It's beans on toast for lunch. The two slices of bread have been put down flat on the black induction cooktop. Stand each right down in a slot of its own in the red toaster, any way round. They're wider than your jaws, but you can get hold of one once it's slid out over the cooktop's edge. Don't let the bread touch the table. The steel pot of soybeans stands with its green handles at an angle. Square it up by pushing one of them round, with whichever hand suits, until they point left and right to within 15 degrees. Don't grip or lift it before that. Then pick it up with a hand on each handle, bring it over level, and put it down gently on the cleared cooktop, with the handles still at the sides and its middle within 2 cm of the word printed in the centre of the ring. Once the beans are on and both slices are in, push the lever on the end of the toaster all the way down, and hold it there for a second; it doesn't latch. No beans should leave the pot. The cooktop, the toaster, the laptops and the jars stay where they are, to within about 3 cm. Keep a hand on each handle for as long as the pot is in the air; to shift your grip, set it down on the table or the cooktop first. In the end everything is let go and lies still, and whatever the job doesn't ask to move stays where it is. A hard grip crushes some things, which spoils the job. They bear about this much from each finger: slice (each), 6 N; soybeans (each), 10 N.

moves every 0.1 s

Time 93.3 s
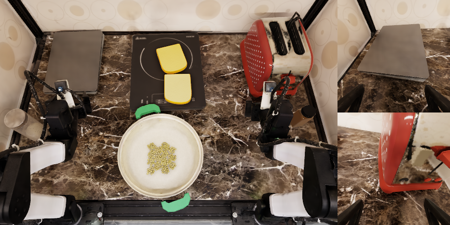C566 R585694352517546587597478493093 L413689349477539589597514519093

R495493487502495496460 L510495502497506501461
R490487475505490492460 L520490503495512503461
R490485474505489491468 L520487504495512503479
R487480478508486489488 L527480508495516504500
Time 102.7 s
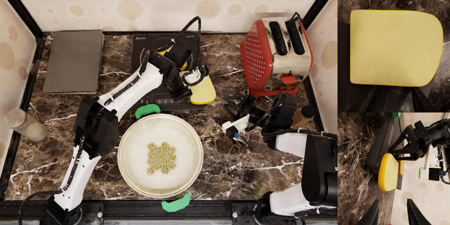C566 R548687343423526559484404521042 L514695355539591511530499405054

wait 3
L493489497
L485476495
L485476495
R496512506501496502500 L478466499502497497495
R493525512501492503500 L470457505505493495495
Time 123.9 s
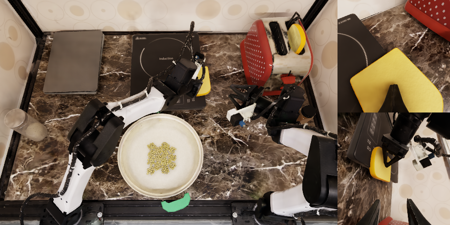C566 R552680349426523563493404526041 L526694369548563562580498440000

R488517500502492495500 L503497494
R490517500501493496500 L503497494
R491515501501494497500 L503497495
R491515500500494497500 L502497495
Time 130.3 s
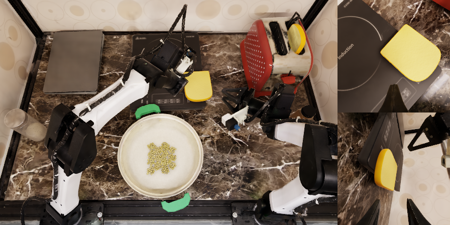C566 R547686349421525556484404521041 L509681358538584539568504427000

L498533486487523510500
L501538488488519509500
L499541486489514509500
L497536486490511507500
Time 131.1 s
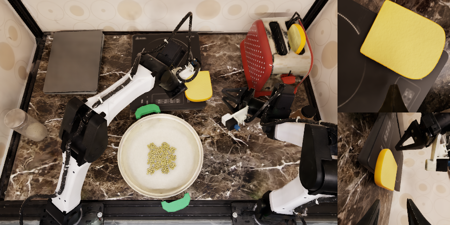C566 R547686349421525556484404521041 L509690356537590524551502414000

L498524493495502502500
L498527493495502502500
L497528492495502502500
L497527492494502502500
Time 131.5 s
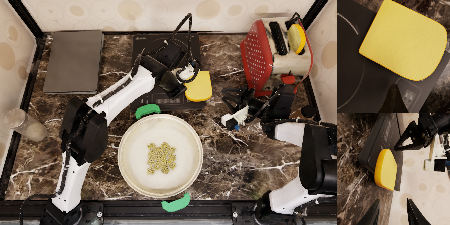C566 R547686349421525556484404521041 L509692356537590524551502414000

L497524493494502502500
L498521494495502502500
L498520494495501502500
L498519494495501502500
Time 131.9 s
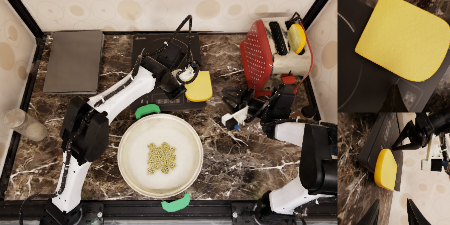C566 R547686349421525556484404521041 L509694356536590523550501414000

L498517494496501502500
L498512495497501501500
L498506496
L498506496
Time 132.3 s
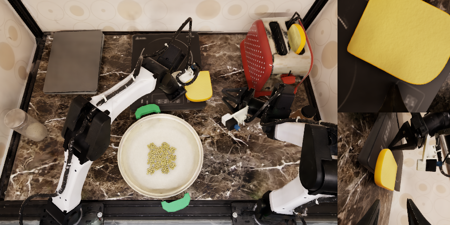C566 R547686349421525556484404521041 L509696356537591521550500413000

L497506496
L497505495
L497505496
L497506495
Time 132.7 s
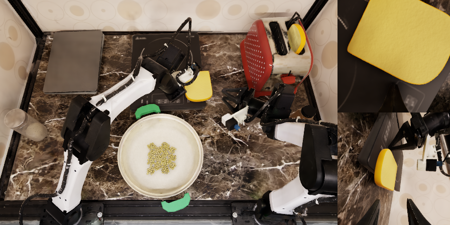C566 R547686349421525556484404521041 L509696356537590521549500413000

L497505495498500502500
L497505496498500502500
L497505496498500502500
L497505496498500502500
L502507494498500502500
L508508492498500502500
L511508492498500502500
L513507492498499502500
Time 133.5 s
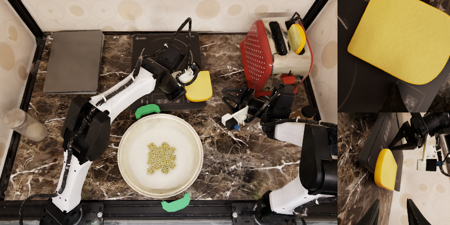C566 R547686349421525556484404521041 L509696356537590521550500413000

L513507492498499502500
L515507491
L516507491
L516507491
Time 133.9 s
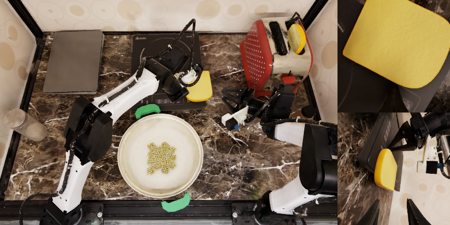C566 R547686349421525556484404521041 L511696355536591522550501413000

L515507492
L511504494
L509502495
L508502495
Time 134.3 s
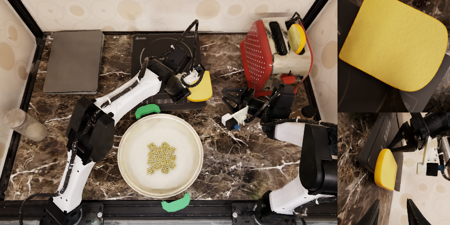C566 R547686349421525556484404521041 L513696354535591521550501413000

L508502495
L508502495
L508502495
L508502495
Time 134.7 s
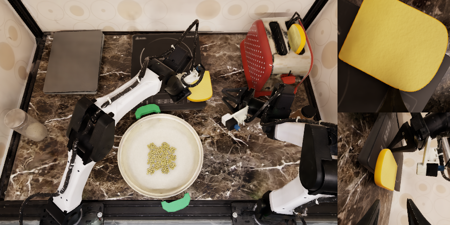C566 R547686349421525556484404521041 L513696354535591521550501413000

L508502495
L506502496
L504502497
L502502498
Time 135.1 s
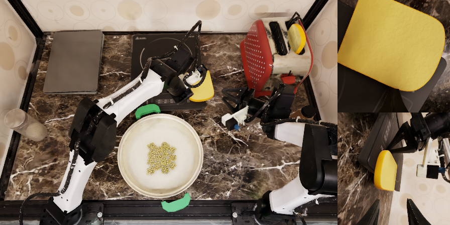C566 R547686349421525556484404521041 L514696353535591521551500414000

L501502499
L501502499
L501502499
L501502499
L501502499
L501502499
L500502499
L500502499
hold
L492489499
L484476499
L483474499
L478461496
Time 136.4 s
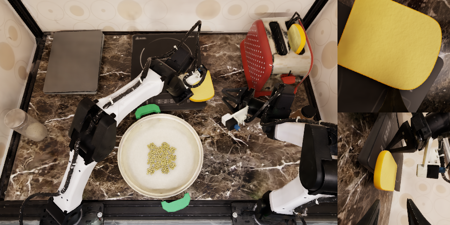C566 R547686349421525556484404521041 L515696352536592518550498413000

L474447491501501500500
L470435490503501500500
L476436499507501498500
R497509501502499499500 L478436494510501497500
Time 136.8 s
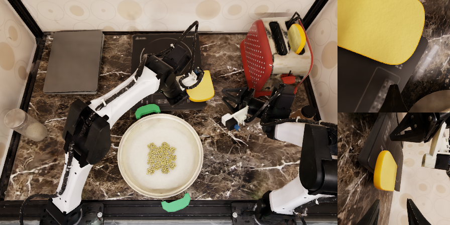C566 R547686349421525556484404521041 L510690346533594511548493412000

R495519501504498499500 L479441485510502497500
R492527502506497499500 L478445475509503497500
R493520500507497499500 L483447485511503496500
R490511503508496498500 L488447483512504495500
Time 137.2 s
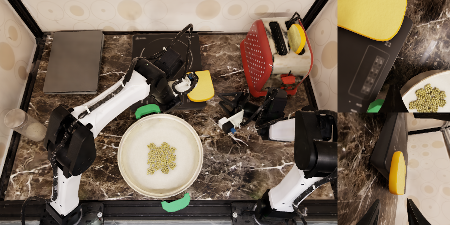C566 R546695350420526555483404521041 L504685336532595508546492412000

R488504506510496498500 L489450479512505495500
R485507508509495498500 L487452472511505495500
R489505508508496499500 L490453482512504494500
R490499511507497499500 L491454483512504494500
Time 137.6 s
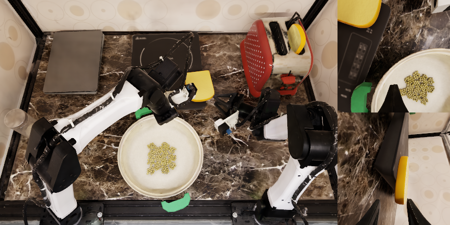C566 R542699351418524552482403516041 L501680325532595506541492409000

R489494513506497499500 L490458480512504494500
R485494514505496499500 L487460472511504495500
R488497510503497499500 L490460481512503494500
R489501509501497499495 L491460482512503493500
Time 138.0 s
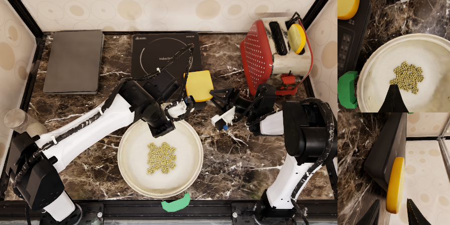C566 R538697354416522550481402511041 L498677314532595504536492407000

R489502509500497499495 L489465479511503494500
R486502511500497499495 L487468471510504495500
R489503507500498499495 L490468481511502494500
R493504504500499499495 L490470481511502494500
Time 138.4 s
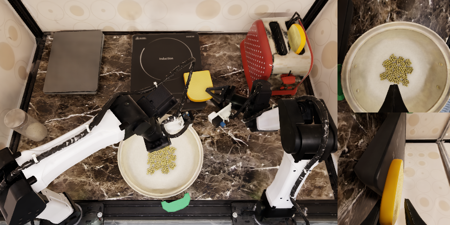C566 R535697357415521548481402509033 L496675302533594502529492405000

R498504502499500499495 L488473479510501495500
R499503502499500499495 L487475471510502495500
R499502503500500499495 L489474482510501495500
R499501502500500499495 L488475482510500494500
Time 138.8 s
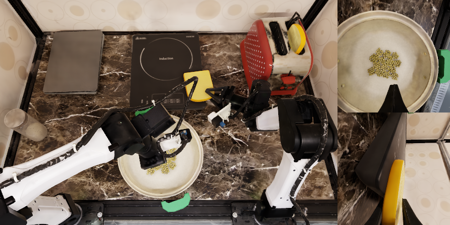C566 R535697357415522547481402510026 L494674290533594500523492403000

R499501502500500499495 L488477481510500495500
R499501501500500500495 L487480472510501495500
R499501501501500500495 L490478482510500494500
R500500500501500500495 L490480483510499494500
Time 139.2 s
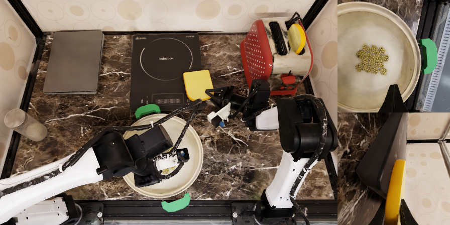C566 R535698357415522547480403511019 L491674278533594498516492402000

R500499500501500500495 L489484481509499494500
R500498500501500500495 L488486473509500494500
R500498500501500500495 L492484486509498493500
R500498501501500500495 L494487489509497493500
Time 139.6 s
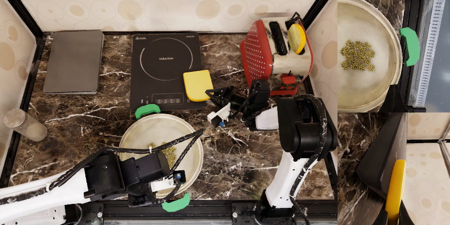C566 R534698357415522547480402510013 L488675266532595496510493401000

R500497500 L496494487508497493500
R500498500 L495498482508497493500
R500498500 L499500481508497490500
R500497500 L504500485508496488500
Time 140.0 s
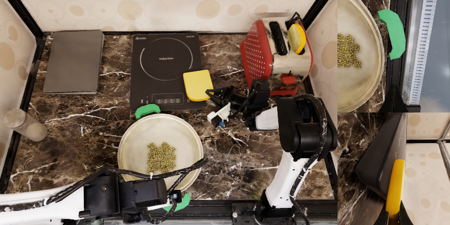C566 R534698357415522547480402510012 L484681255527596495506493400000

R500497500 L507500488508495488500
R500496500 L511492500507494487500
R500494500 L514484510507493486500
R500491500 L514480515507493486500
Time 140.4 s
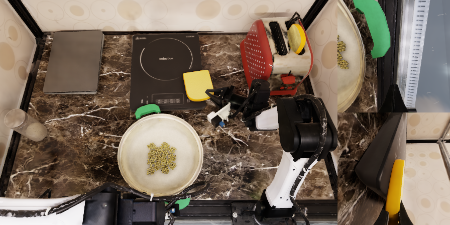C566 R534698357415522547480402510011 L484685250527596496505494400000

R500487500 L512480515507494487500
R500481500 L511480515506495488500
R500477500 L510481515506495488500
R500480500 L509483513505496489500
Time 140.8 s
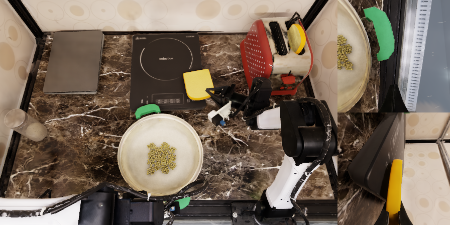C566 R534694357415522547480402510011 L485682251533594500508497400000

R500482500 L506487510504497492500
R500484500 L503494507503498496500
R500483500 L501499503
R500481501
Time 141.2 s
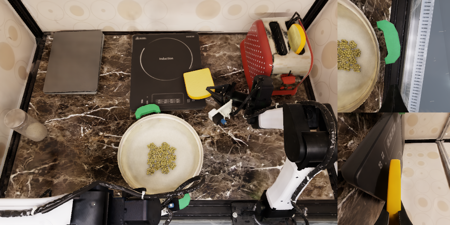C566 R534691357415523547480403511011 L486680253538592504510500400000

R500481501
R500481501
R500481501
R500483501
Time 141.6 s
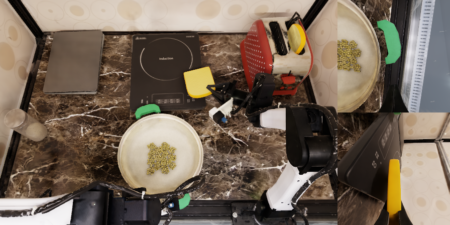C566 R535688357415523547480403512011 L486680254538593504510500400000

R500486501
R500489500
R500490501
R500489501
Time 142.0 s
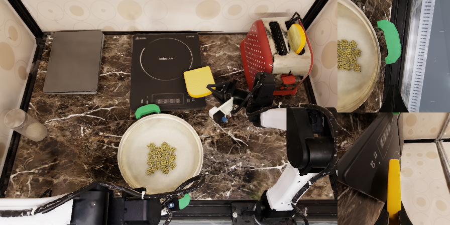C566 R535688357415523547480403512011 L486680254538593504510500400000

R500489501
R500490501
R500493501
R500497500
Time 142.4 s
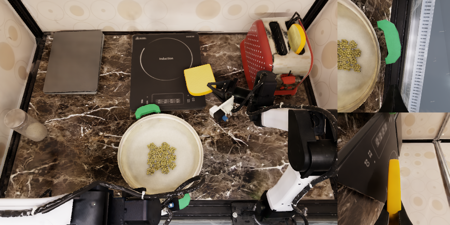C566 R535685358415522548480402510011 L486680254538593504510500400000

hold
hold
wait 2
R505486502496506504500 L500514500
R510472505492511509500 L500529500
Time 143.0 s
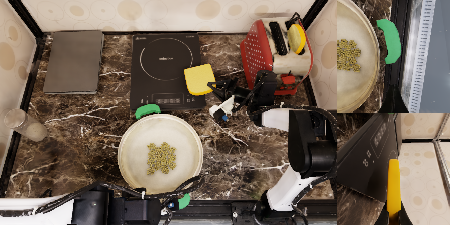C566 R535683358415521549482402511011 L486683253537593504510500400000

R510474505492511509500 L501526500
R513473506488513511500 L505523501
R516475507484516512500 L511518501500500496500
R515484505486514510500 L509514501500500497500
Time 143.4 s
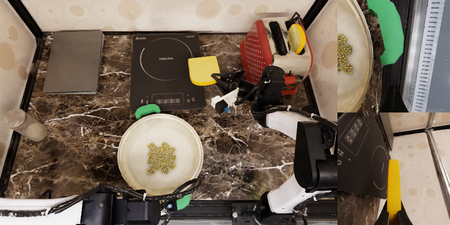C566 R537671360419517556492402518011 L485692253535594504510500400000

R517479506485516512500 L509514501
R518479508483517513500 L512512502500500497500
R516487506485514511500 L510510502
R518480508485516512500 L513506503
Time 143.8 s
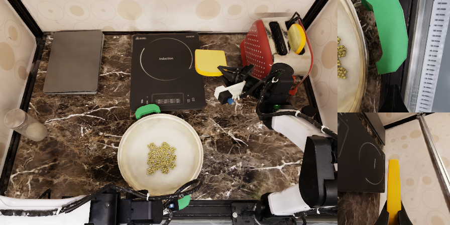C566 R540663361425515564505404528011 L486696254535594504511500401000

R519475510483517513500 L519501503
R517480510486515511500 L517499503
R518473512487516512500 L522495503500500497500
R520473512485518514500 L528490504500498495500
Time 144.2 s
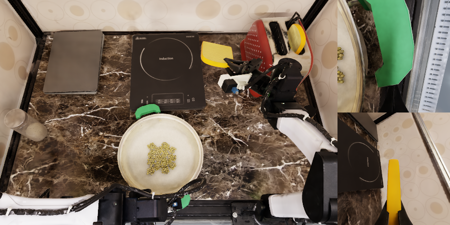C566 R543654362432515572518409537011 L488698255533594504512500401000

R517482511486515511500 L527490503500499495500
R519476511486516512500 L528491504500495496500
R521475512485518514500 L530492504500491496500
R525472514483520516500 L536492506501487497500
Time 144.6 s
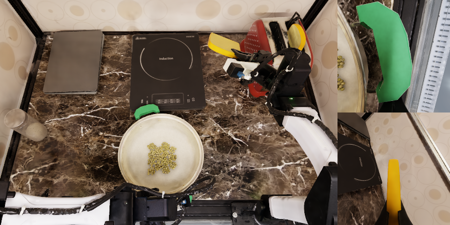C566 R547644365440517579533416543011 L495698255534594504517499401000

R528470514483522517500 L539492507501485496500
R530474515482522517500 L543492511502483496500
R532481515481523518500 L544492513503481496500
R534487516480523518500 L545492516503480496500
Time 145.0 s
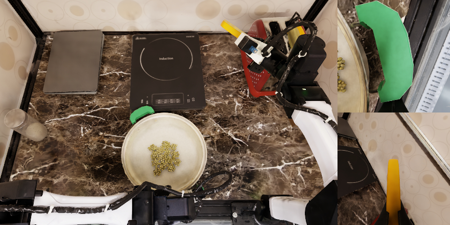C566 R553633368453520586553429546011 L506698258533594509533498405000

R536490516480523518500 L544492519503479497500
R537494517481523518500 L542493522503478497500
R538500519480523518500 L540494524503478498500
R538511521479522518500 L536495528503477499500
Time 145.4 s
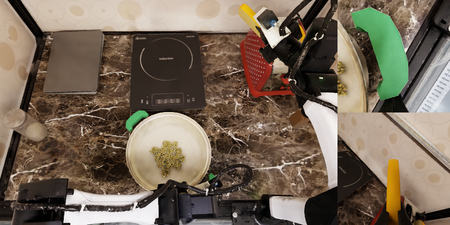C566 R562625372466526591571444543011 L520697262532593516550497413000

R540515522479522518500 L533496531503476500500
R541518522479523518500 L529497534503476501500
R542518522480523518500 L526498535503477501500
R542518522481522518500 L522498537504478502500
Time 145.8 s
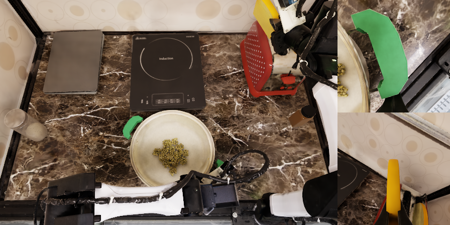C566 R573625378480538590587463534011 L531697270529593522568496426000

R542520521481522518500 L519499537504478502500
R542521520482522518500 L516499536504479503500
R541522520482522517500 L513499536503480503500
R540522518482521517500 L508500533503482503500
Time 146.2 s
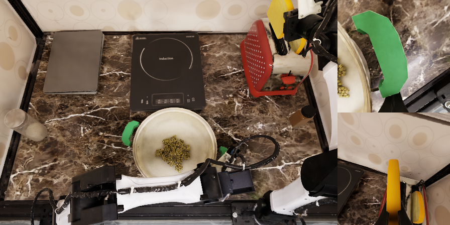C566 R584626384490548587596482521011 L539696279525593527581496441000

R536521516483520515500 L504500529503485504500
R531522512485517513500 L500501523503488504500
R521521507489512509500 L500502521503490504500
R513521505492508506500 L499502521504490504500
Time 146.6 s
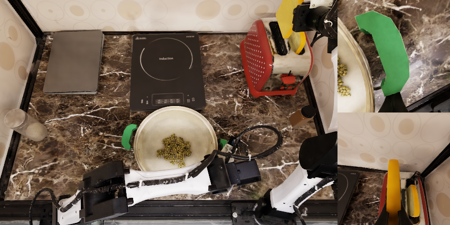C566 R591627387496557582599494509011 L542696285522593529587495450000

R509518504494505504500 L499502521504491504500
R508515506496504502500 L498502518504493504500
R508512508498503502500 L497502516504494504500
R508512509498503501500 L497502516504494504500
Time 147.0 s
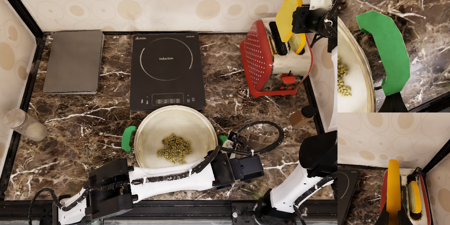C566 R592630386496560580600496507011 L543696288520593531589496455000

R507510508 L498502517504493504500
R506505506 L498502519504493504500
R503499502 L498502518504494504500
R501495501 L496502514503495504500
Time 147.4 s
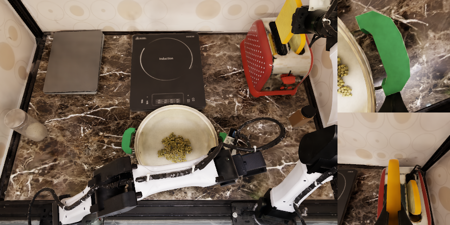C566 R593633388498561579600497505011 L544696290518593532591496459000

R500496500 L495503511503497504500
R500497500 L495503510503498504500
R500497500 L495503509504498504500
R500497500 L495503509504498504500
